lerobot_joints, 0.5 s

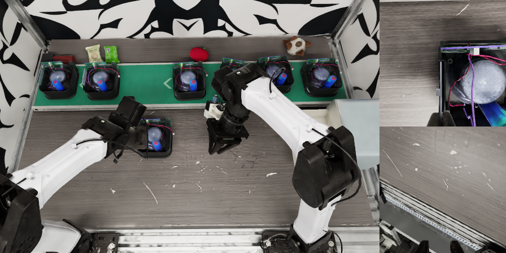R joints 30 110 94 -85 -29 11, 239 -76 145, -40 34 -85, 17 -89 -43, 17. L joints -29 89 57 -38 -9 -26, 305 165 80, 35 -1 -94, -3 -100 0, 1. Camera -17 -20 881, 41 2 -91, -1 -100 -2
{"right_j1.pos": 29.8, "right_j2.pos": 110.3, "right_j3.pos": 93.8, "right_j4.pos": -84.9, "right_j5.pos": -29.2, "right_j6.pos": 11.5, "right_grip.pos": 20, "left_j1.pos": -29.2, "left_j2.pos": 89.5, "left_j3.pos": 56.6, "left_j4.pos": -38.2, "left_j5.pos": -9.4, "left_j6.pos": -26.2, "left_grip.pos": 1}

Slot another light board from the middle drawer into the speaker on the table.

{"right_j1.pos": 29.8, "right_j2.pos": 110.3, "right_j3.pos": 93.8, "right_j4.pos": -84.9, "right_j5.pos": -29.2, "right_j6.pos": 11.5, "right_grip.pos": 20, "left_j1.pos": -29.4, "left_j2.pos": 89.9, "left_j3.pos": 56.3, "left_j4.pos": -37.9, "left_j5.pos": -9.3, "left_j6.pos": -26.2, "left_grip.pos": 0}
